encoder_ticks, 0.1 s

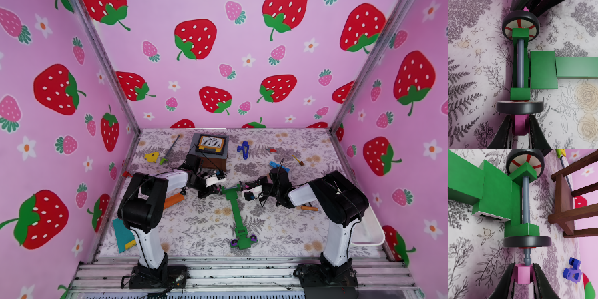R joints 25 111 41 33 -29 -80, 363 -48 26, 45 74 -51, 65 11 75, 21. L joints -16 106 58 -19 35 56, 340 103 32, 11 -63 -77, -98 -18 0, 17. Camera -122 61 885, 64 0 -77, -1 -100 -1
2332,3314,2516,2426,1720,1136,21,1862,3260,2709,1833,2446,2683,17

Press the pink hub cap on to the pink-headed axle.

2306,3304,2517,2406,1687,1106,0,1862,3260,2709,1833,2446,2683,4
